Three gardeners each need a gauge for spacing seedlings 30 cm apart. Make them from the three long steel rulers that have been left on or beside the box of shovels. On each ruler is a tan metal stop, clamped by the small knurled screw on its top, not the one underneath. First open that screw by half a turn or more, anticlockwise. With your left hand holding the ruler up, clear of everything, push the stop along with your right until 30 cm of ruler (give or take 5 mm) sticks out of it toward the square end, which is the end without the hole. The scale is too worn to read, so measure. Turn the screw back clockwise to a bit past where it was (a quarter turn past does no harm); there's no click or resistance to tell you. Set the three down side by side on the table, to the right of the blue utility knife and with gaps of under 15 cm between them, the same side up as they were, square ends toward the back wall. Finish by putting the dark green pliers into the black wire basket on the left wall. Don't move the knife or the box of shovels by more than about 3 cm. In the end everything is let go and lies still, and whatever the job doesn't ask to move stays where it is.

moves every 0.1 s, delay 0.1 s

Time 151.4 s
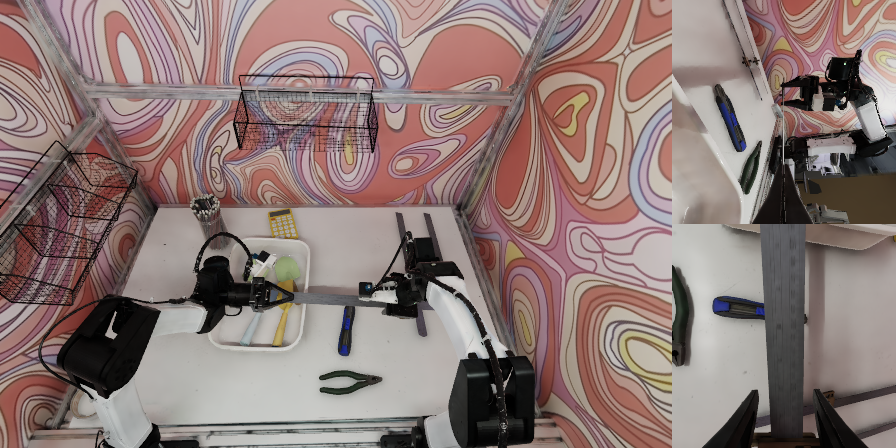C550 R532693351464591521502478598051 L474686351599510502510403478002

R499498501
R500498501
R500498502
R500498502
R500498502
hold
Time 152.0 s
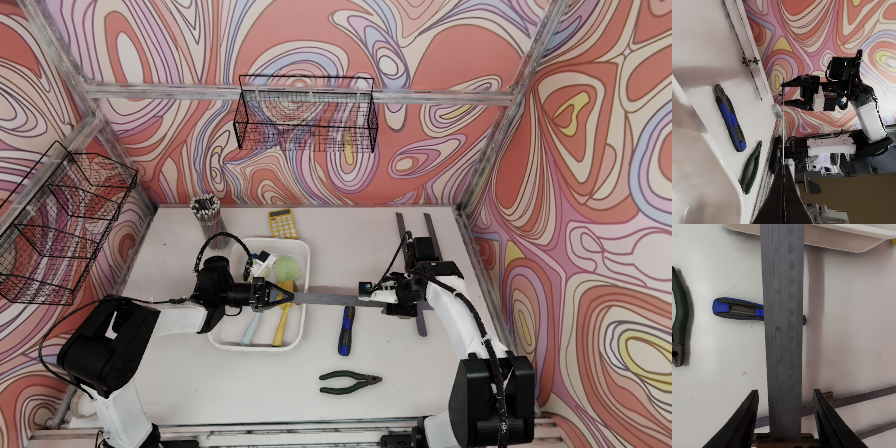C550 R532693351464591521502478597051 L474686351599510502510403478002

hold
hold
hold
R500500500500501500460
R501500500500501500460
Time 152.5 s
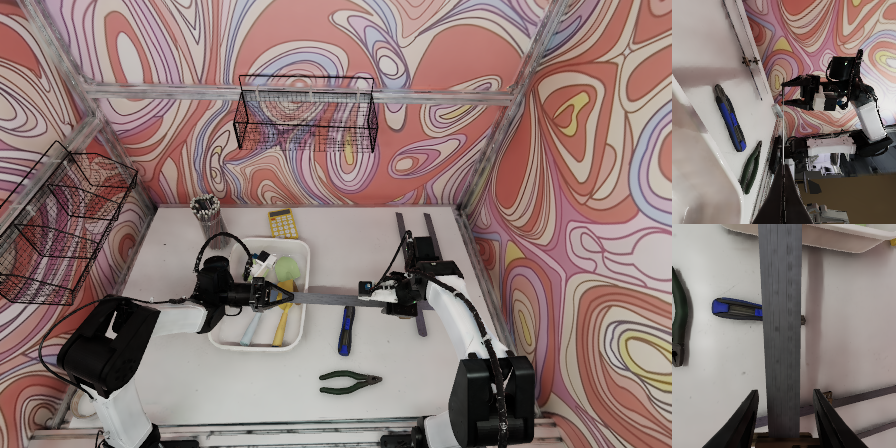C550 R532693351464591522502478597042 L474686351599510502510403478002

R501500500500500500467
R501500499500501500474
R501500499500501500474 L500499500500500500534
R501500500500501500474 L500499500500500500534
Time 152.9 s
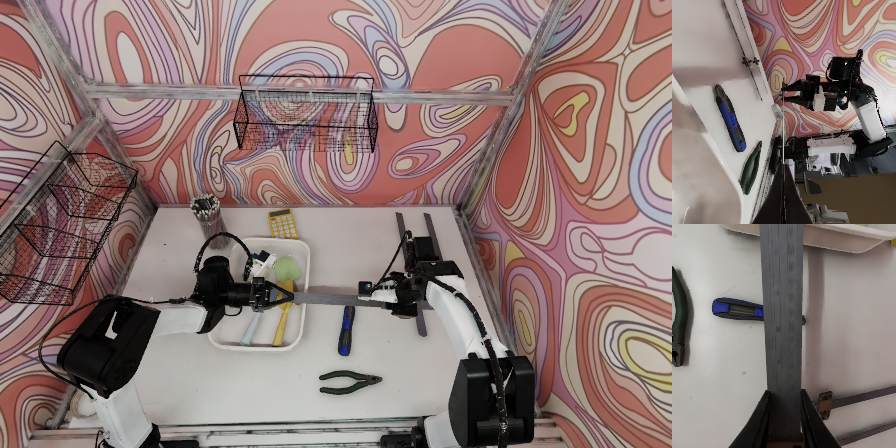C550 R532693351464591521502478597027 L474686351599510502510403477007

R500500499 L491499501499500500522
R500501499 L483500501
L474499498501499502540
L467499495503499504540
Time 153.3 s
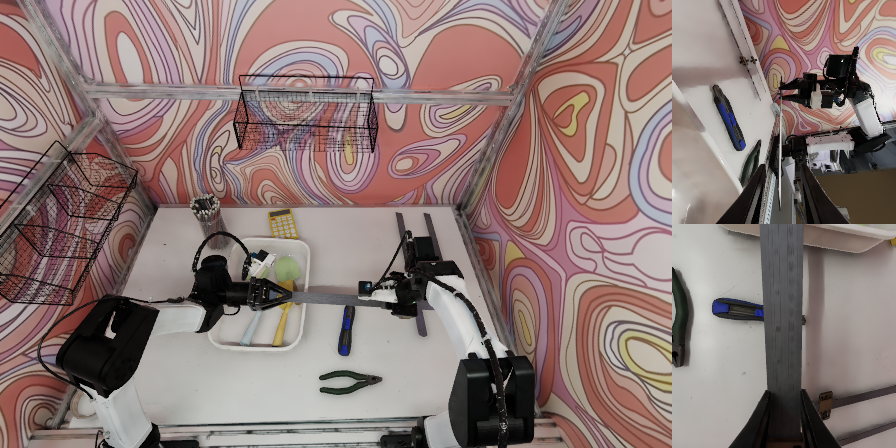C550 R532693351464591521502478597027 L472685351600509501509403476044

R501501504498505501490 L485500482512501508523
R502502508496510501490 L505504471519502512500
R504503519492522502490 L524511462525504517500
R505502529490532503490 L534517459529504522500
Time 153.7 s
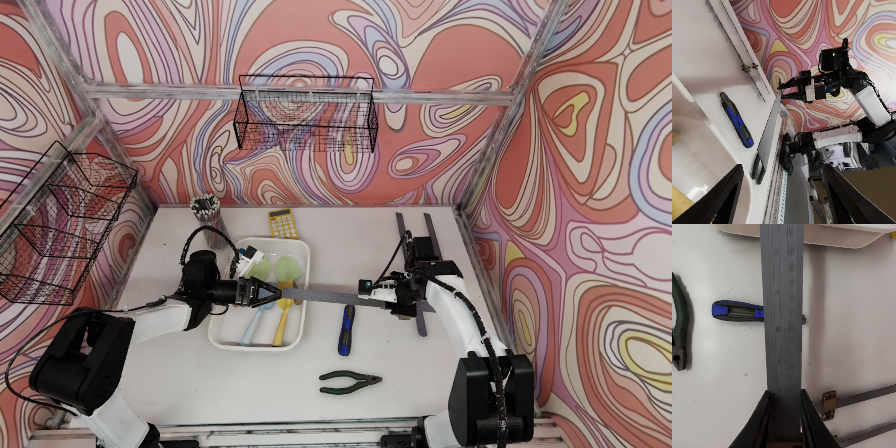C550 R532694352464591521508481598027 L468681348599514502513410459076

R507501537489540503490 L535520461533505525500
R508501538488544503490 L532522465537506527500
R508501538488546503490 L531521470540509529500
R508501538488548504490 L530518473543511530500
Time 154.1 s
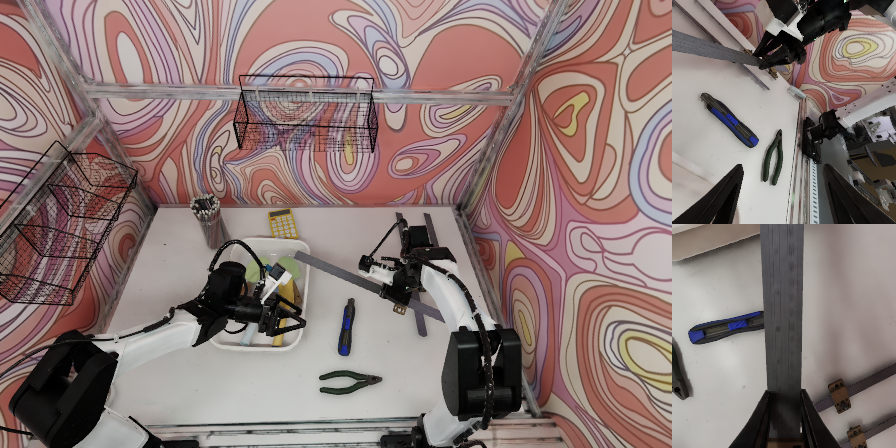C550 R533695361469593521543494590027 L483682334595532499522433429076

R508502537489549504490 L528517473544514531500
R509502536489549504490 L525518472545517532500
R509503536490549504490 L518526476537515528500
R509503536490549504490 L513536481530512525500
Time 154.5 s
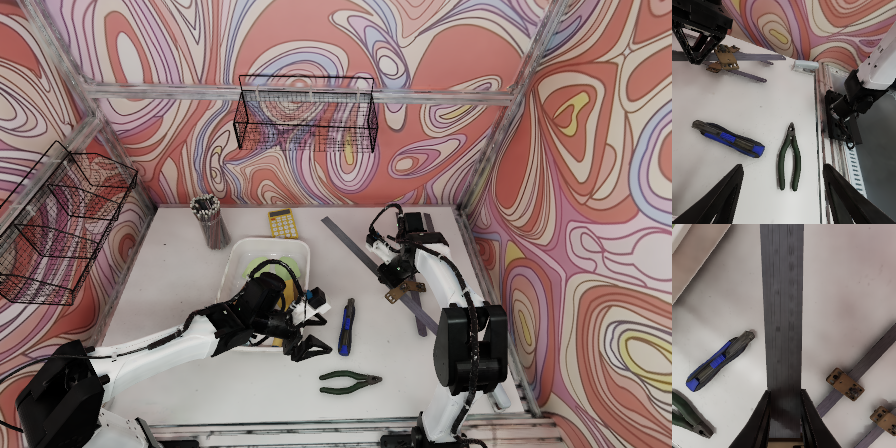C550 R534696373475594523579506561027 L498682323585553501516476404076

R509505534491548504490 L506554487518505520500
R508507533492546504490 L505562489509500516500
R507517529494537503490 L506560490505498510500
R506526526496527501490 L508557489503497507500
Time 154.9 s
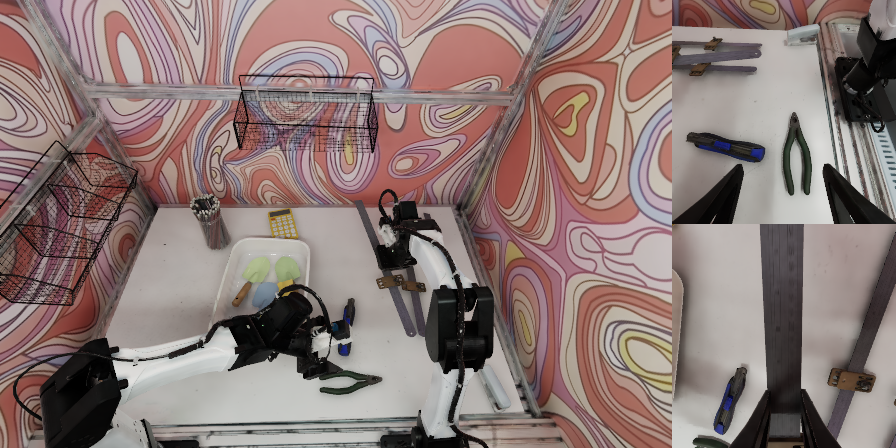C550 R536698383481595525597515520027 L504693317576565504508497400076

R505536523498517500490 L509547492502496504500
R504540525500509499490 L509537494501496502500
R503536524503505498490 L504524498501495501500
R503533521504502498490 L500516500500495502500
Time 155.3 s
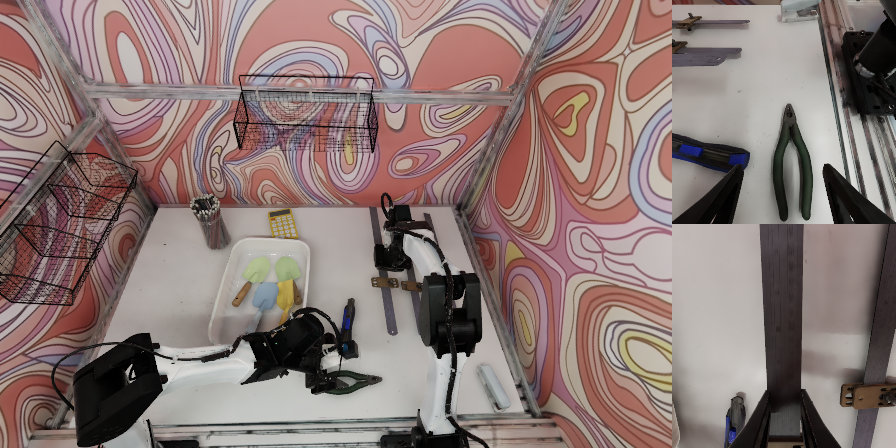C550 R536710388483596521599517502027 L508706314574567505507499400076

R504525516504501498490 L496512500500496503500
R504522511504501497490 L495512499499496504500
R504519507503501497490 L493513498498497504500
R504517506502500497490 L493514498498497505500
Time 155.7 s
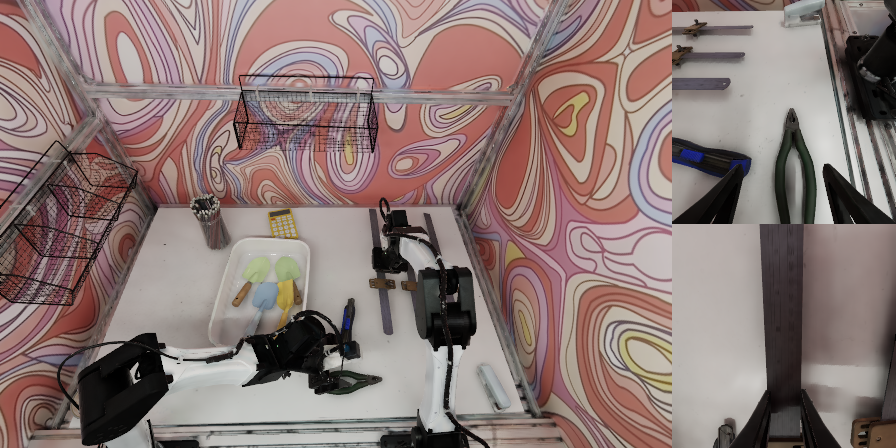C550 R536717391483596523599517501027 L509706314576565507508501400076

R503514506502500498490 L492514498498497505500
R503512505 L493514497498498505500
R504510504 L494511497498498504500
R503508503 L495507498499499503500
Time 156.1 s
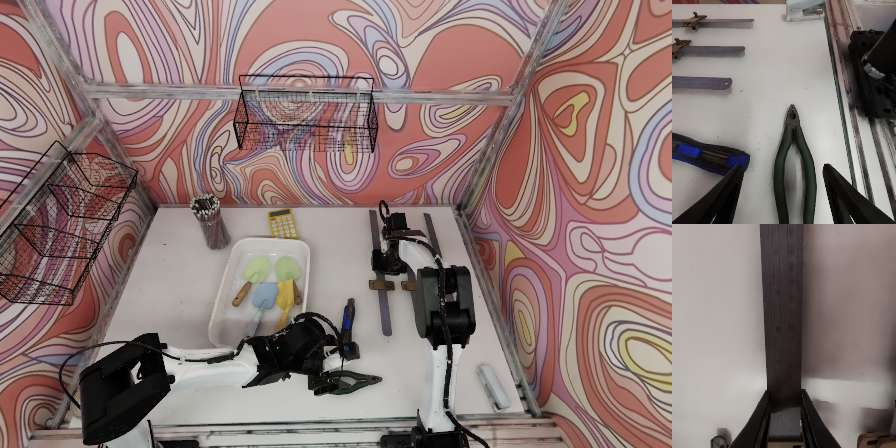C550 R536720392483595524599517501027 L508708314574567508510500400076

R503507503 L497504499
R503507502 L498502499
R504508502
R504507501
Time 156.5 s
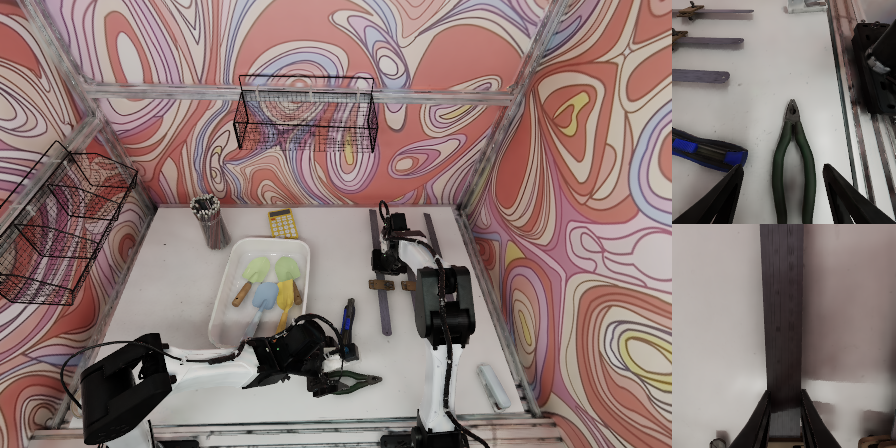C550 R536720392483595525599517501027 L507710314573568508511500401076

R503505501
R502502501
hold
hold
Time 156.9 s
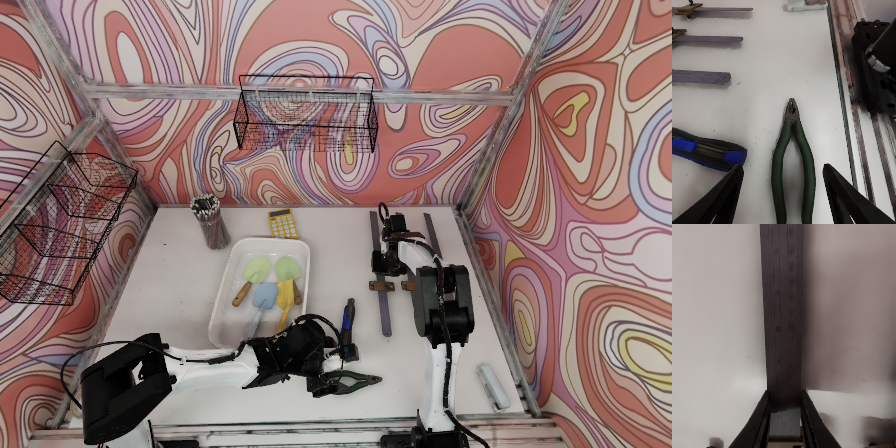C550 R536722393484596525599516501027 L507710314572569508511500401076

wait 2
R500499500500500500522 L503501498
R500499500500500500522 L505503496
R500499500500500500519 L508509494
L511514493
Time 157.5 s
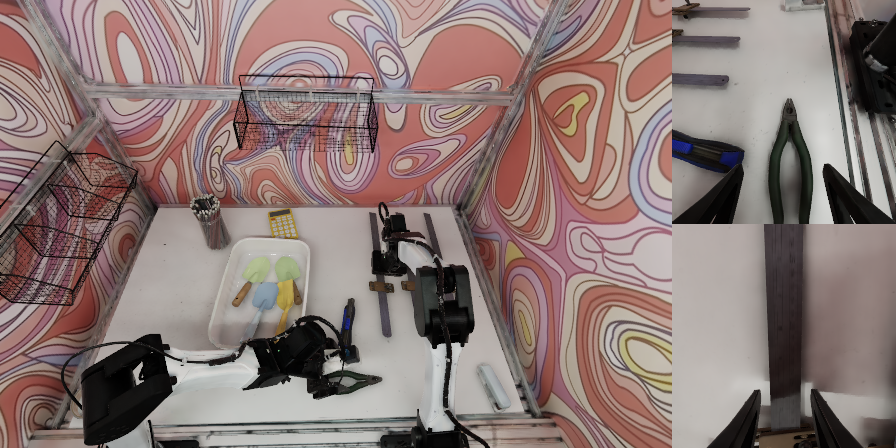C550 R536722393484595525599516501047 L508710312572569507510499400076

R500493500 L511517497
R500486499 L509517500
R500469497 L506514503501498497500
R500453495 L504512504501498497500
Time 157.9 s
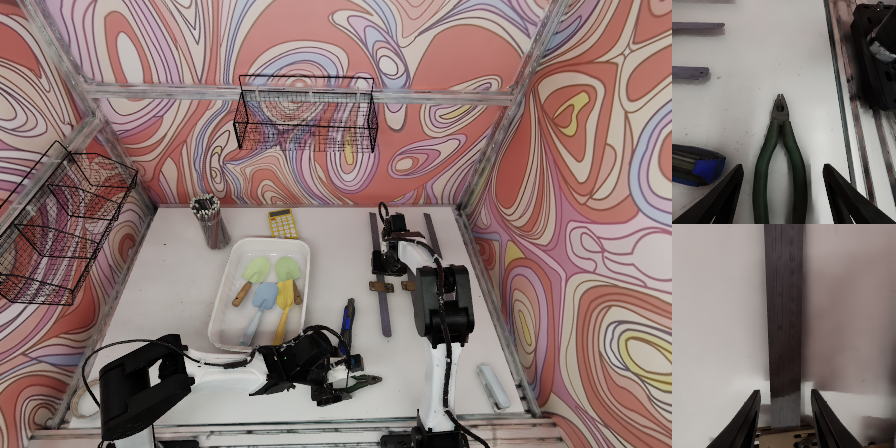C550 R537721392484596525599516501047 L510717310571570506509499400076

R500434487 L504508504501499497500
R500420479 L505505504501499497500
R500424477 L505502504501499497500
R500437478 L504501503501499497500
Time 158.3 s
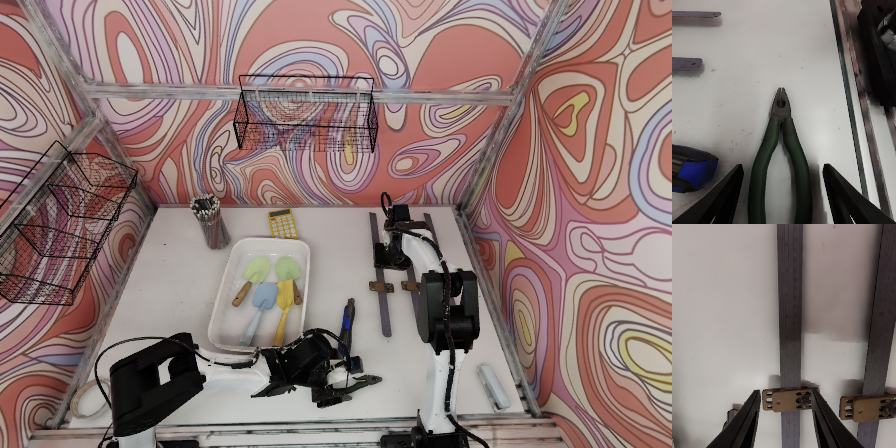C550 R537707390484596525599516501047 L510720310571570506510499401076

R499463482 L503500503
R499482485497500499500 L502500502
R499490490 L502500503
R499489494 L502500502
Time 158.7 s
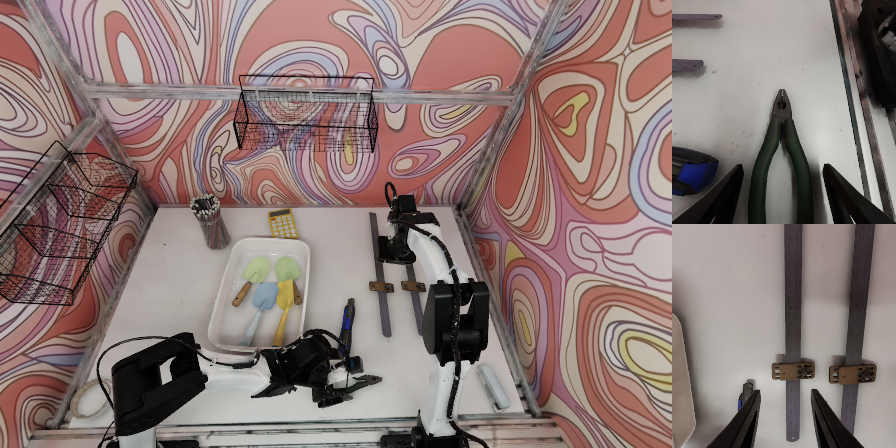C550 R537697387485596525599516501047 L510720310572569507510499401076

R498488496 L501500502
R498488498
R498488499
R499489499
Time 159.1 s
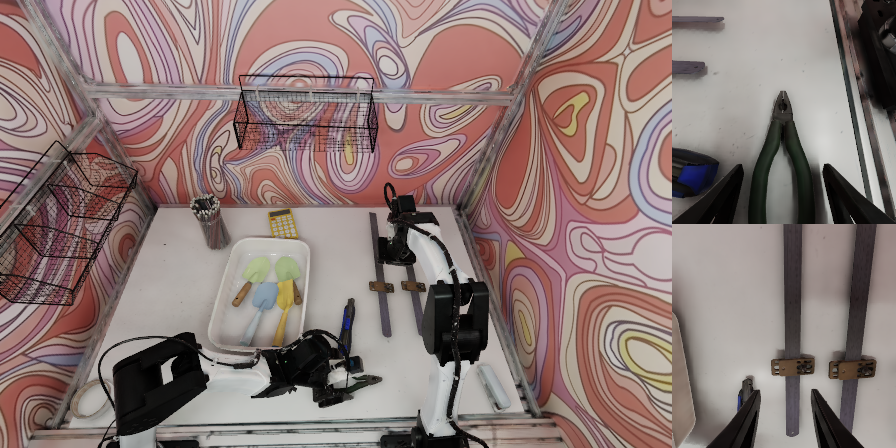C550 R537697385485596523599515501047 L511720311573568507510499401076

R500491499
R500494500
hold
hold
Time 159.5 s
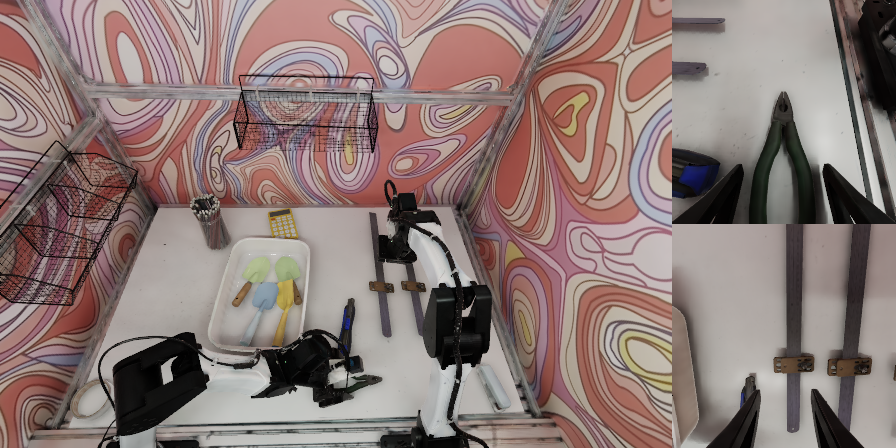C550 R537694385485596525599515502047 L511720311573568507511499401076

R500502500
R500502500
R500502500
R500502500
R500502500
R500502500
R500502500
R500502500
R505496493502500500540 L500500500500500500460
R510491485505500499540 L500500500500500500460
R521478469511500498524 L500500500500500500460
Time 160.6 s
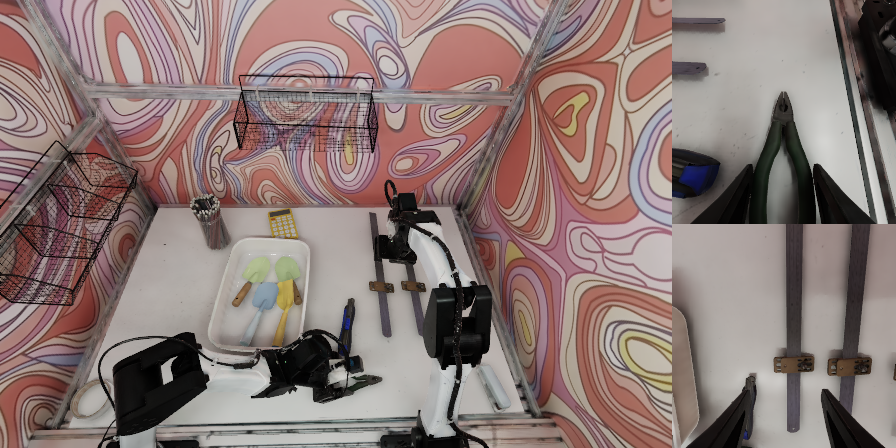C550 R537694384485596525599515501076 L511720311573568507511499401054

R531464459517500496500 L500500500500500500460
R539454455522501494500 L500497500500500501460
R543452457524501492500 L500494500500500500460
R541457458523500490500 L500480500
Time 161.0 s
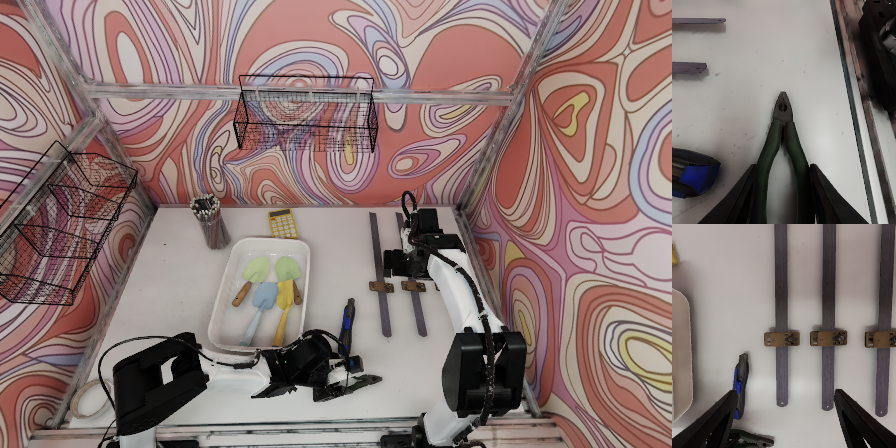C550 R545683369488591539599512501089 L511720311573568508511499401051

R540463457520500489500 L500467500
R532473466515499490500 L499449500
R525480475511499491500 L502432503
R514494488505498494500 L495421510503493495490
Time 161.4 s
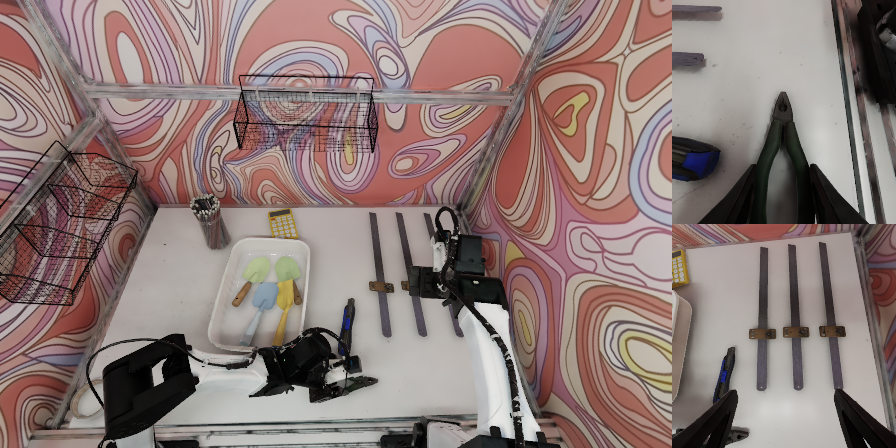C550 R557668355497581559600504500089 L508717310569572506511497401051

R508505496501498497500 L484420516504486495490
R504509500 L462429522505476496490
R504508501 L446438529505468498490
R504506501 L433446534505462498490
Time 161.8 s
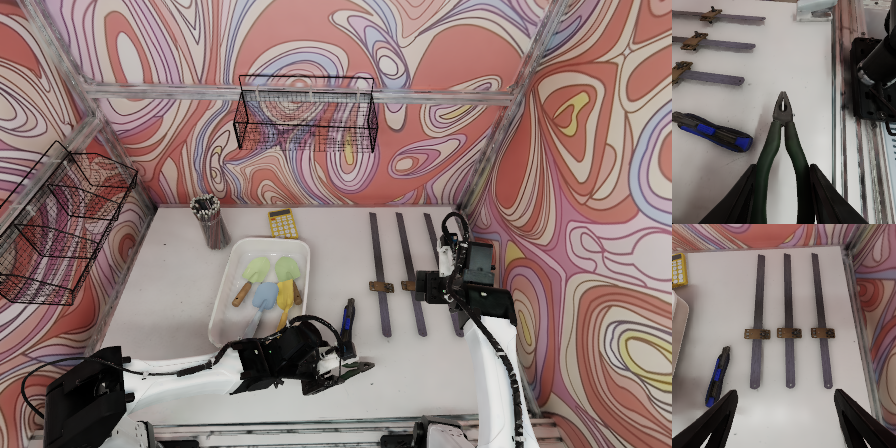C550 R559667352499579561600501501089 L502697312569570517524500403051

R503506501 L429450536504459498490
R502505502 L428451536505458497490
R501502503 L427451536506458495490
R501500503 L425451536507458495490
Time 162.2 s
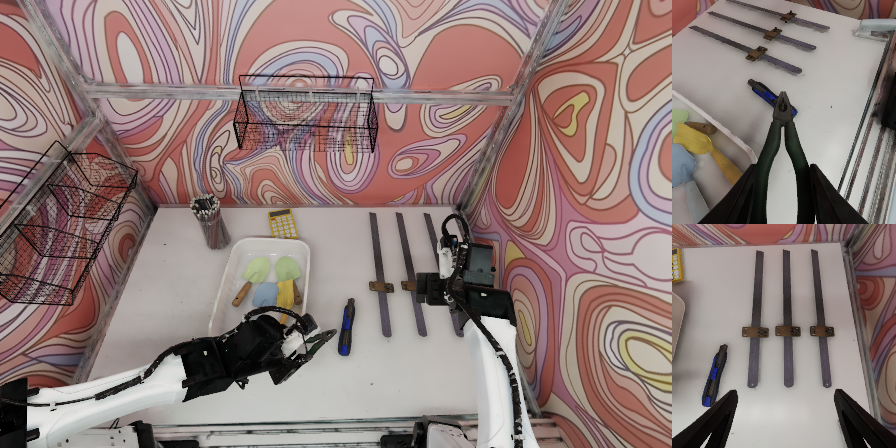C550 R560668352499580560600500501089 L481684321558569544558504418051

R500500502 L423451535507458494490
L423451534507457495490
L423448533507457495490
L424442533508457494490
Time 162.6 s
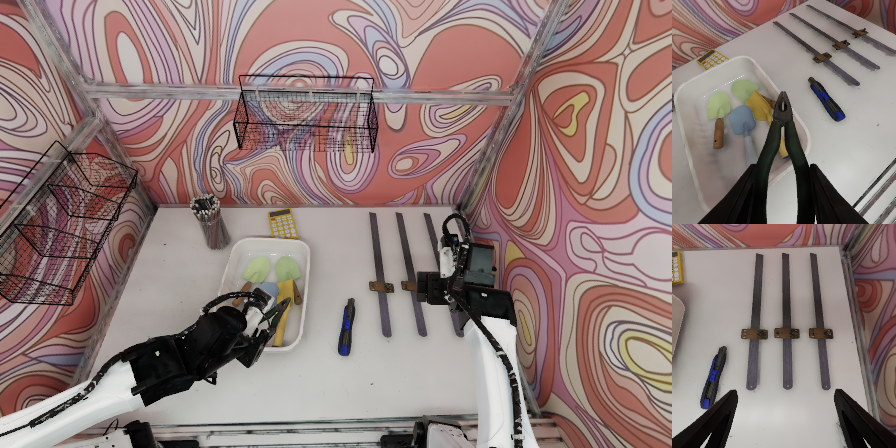C550 R561668353499579561600500502089 L458674330536567565585506448051

L423438533509457494490
L421439530509458495490
L420441528509458496490
L420443526509459497490
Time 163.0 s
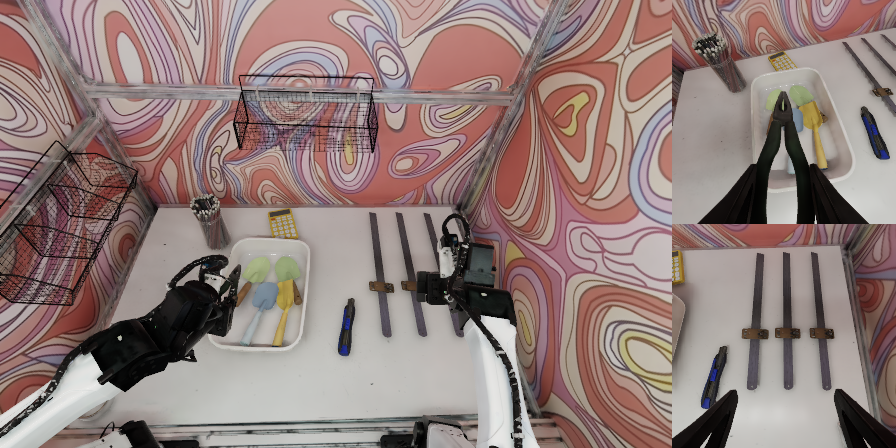C550 R560668353499579561600500502089 L436660340507563577599504487051

L421446525509459498490
L427450521509463499490
L433453517509466500490
L452462509508476500490
